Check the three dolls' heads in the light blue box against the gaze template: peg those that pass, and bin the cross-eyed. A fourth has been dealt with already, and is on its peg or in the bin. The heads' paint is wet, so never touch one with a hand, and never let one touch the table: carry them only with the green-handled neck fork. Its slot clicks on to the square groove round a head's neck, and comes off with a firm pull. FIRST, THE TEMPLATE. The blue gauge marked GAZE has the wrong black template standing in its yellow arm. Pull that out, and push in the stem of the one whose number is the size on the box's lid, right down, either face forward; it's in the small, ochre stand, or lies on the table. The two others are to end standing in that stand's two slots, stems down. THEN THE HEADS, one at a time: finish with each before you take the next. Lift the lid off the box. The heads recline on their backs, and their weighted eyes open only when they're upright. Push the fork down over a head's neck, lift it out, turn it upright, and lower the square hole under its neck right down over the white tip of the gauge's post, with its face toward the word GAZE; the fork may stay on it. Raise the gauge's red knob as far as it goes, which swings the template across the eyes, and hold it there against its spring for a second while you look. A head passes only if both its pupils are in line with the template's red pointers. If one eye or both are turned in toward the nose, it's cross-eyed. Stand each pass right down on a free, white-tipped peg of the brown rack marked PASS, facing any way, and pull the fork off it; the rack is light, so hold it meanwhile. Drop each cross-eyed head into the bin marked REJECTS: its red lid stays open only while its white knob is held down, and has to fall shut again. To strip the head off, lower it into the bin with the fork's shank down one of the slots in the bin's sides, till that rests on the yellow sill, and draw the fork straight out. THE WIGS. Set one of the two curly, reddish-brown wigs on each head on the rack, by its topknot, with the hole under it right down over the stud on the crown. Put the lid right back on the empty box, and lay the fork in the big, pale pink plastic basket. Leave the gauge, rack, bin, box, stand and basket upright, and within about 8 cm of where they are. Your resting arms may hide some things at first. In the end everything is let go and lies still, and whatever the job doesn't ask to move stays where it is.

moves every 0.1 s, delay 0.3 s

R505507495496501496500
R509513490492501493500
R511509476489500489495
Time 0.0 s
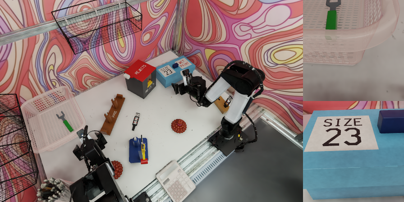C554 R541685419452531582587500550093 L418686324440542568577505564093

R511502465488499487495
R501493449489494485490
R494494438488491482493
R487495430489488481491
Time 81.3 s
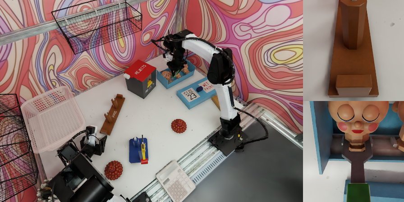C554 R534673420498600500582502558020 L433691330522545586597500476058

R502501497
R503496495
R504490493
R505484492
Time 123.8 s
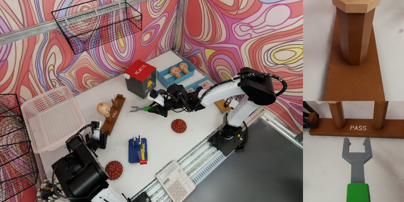C554 R498674361413549508514508599020 L435696339522545586597499475036

R574494514485505476490
R569484520485507476490
R569482523485509475490
R568482529483512472490
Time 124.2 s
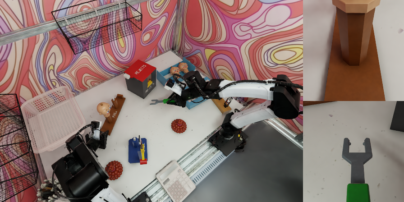C554 R523671371426566512529515594020 L435696339522545586597499475036

R567486533481515469490
R560490539480518467490
R556491542480521466490
R543495546482521468490
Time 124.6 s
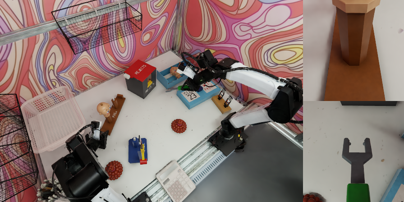C554 R542661387443581517549517585020 L435696339522545586597499475036

R533498549483522470490
R516510550487520475490
R504519550490518479490
R496530540491512484490
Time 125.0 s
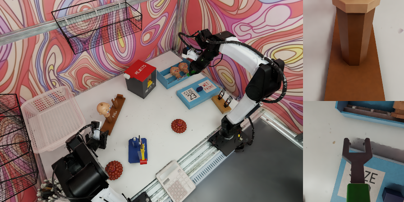C554 R555655410474596513573510567019 L435696339522545586597499475036

R491534533492508488490
R493529517493503492490
R494522506494500494490
R497511498496499496490
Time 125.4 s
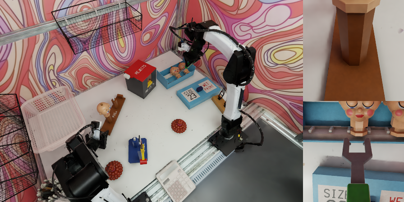C554 R553662428490599510583503556020 L435696339522545586597499475036

R498505497497499497490
R500504497497500497490
R500504497497500497490
R500504496497500496490
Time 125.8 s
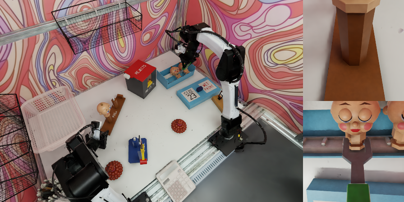C554 R551666431492599507583503555020 L435696339522545586597500475036

R500505496497500496490
R501505496497500497490
R501505496497500498490
R502502498
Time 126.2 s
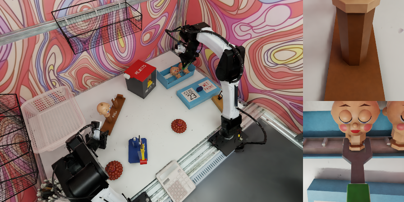C554 R551666431492599507584503555020 L435696339522545586597500475036

hold
hold
hold
hold
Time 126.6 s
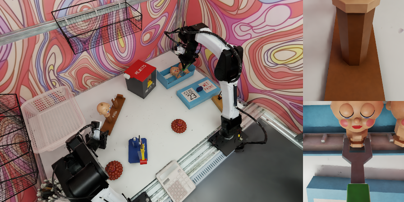C554 R551667430495600504583502555020 L435696340522545586597500475036

hold
R499502501
R499503501
R499506501499500499490
R499509501
R499509501
R499508501499500499490
R499506501
R499505500
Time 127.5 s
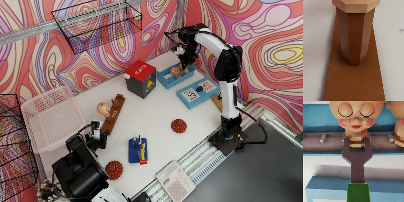C554 R551669430495600503584502555020 L435696340522545586597500475036

R499504501
R499503500
R499503500
R499503500
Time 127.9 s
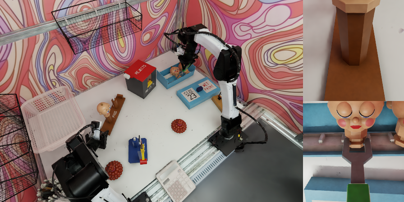C554 R551669430496600502584502555020 L435696340522545586597500475036

R499503500
R499503500
R500502499
hold
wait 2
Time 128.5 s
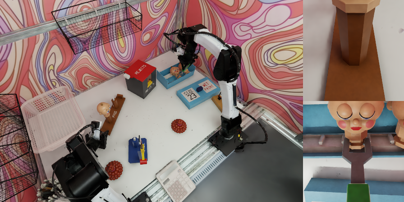C554 R551670430496600503584502555020 L435696340522545586597500475036

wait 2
R499502501
R498504502
R497509504
R496514505498500500490
R496517506
R496518506498500500490
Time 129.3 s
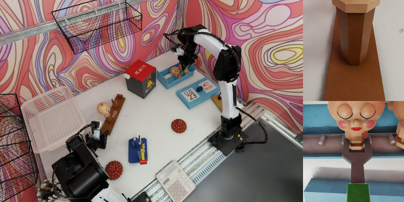C554 R551670430496600503584502555020 L435696340522545586597500475036

R498514504498500499490
R499510502
R500503499
R501499497
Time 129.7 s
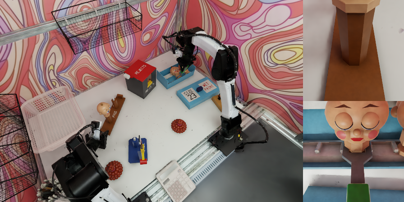C554 R550675432497600501584502555020 L435696340522545586597500475036

R502493494
R504486492
R504483493
R503480494500500501490
R503481494
R503485495
R503485495
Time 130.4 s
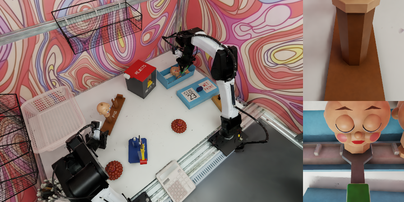C554 R550675432497600501584502555020 L435696340522545586597500475036

R503485495
R503485495
R503486495
R503487495
R503490496
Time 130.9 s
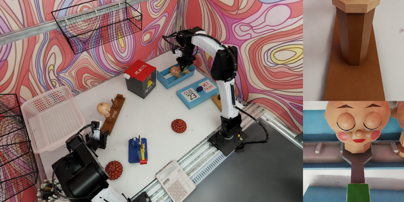C554 R550674432497600501584502555020 L435696340522545586597500475036

R503491497
R502492498
R501495498
hold
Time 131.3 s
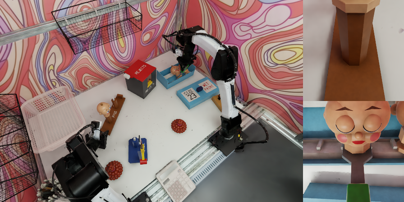C554 R550673431497600501584502555020 L435696340522545586597500475036

hold
R499502501
R499502501
R499502501
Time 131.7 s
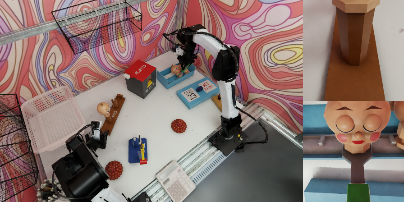C554 R550670430497600501584502555020 L435696340522545586597500475036

R499502501
R500502501
R499502501
R499502501
R499502501
R498497499501499502490
R496492497502499503490
R492479487503497506490
R488467478504496509490
R478455464506493513490
R468448454508490516490
R459451446510487520490
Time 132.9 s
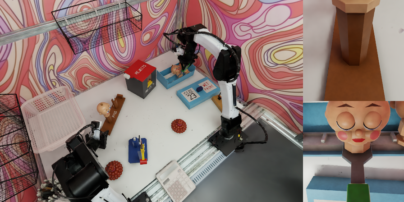C554 R550668428495600502583503555020 L435696340522545586597500475036

R453455446512487523490
R451462446514487526490
R447465449516487528490
R445469449518487530490
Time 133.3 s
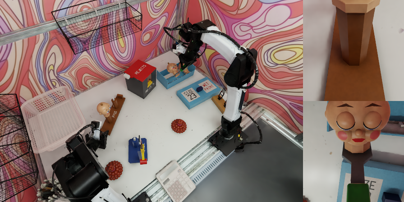C554 R544652411481598508575510565020 L435696340522545586597500475036

R443468449519487532490
R441469449519487534490
R439468449520487536490
R439469449519487538490
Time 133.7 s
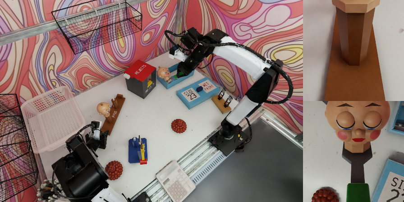C554 R533644388458590514560516578020 L435696340522545586597500475036

R440469448519488539490
R443470450518489539490
R445469450517489539490
R450470453515489538490
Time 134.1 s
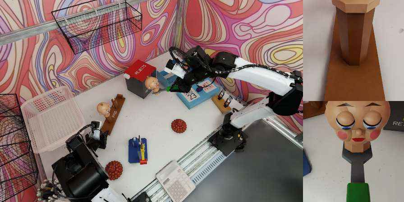C554 R521642363433573513537518591019 L435696340522545586597500475036

R453470455514490538490
R458473458512491537490
R461474459511491536490
R465480464509492532490
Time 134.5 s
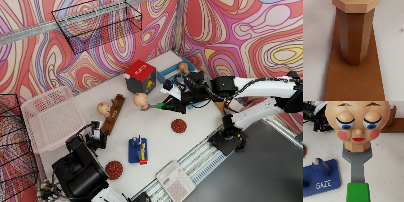C554 R510645342416554505513512598019 L435696340522545586597500475036

R468486468507493528490
R475493477504495523490
R480498484502497520490
R485503492501499517490
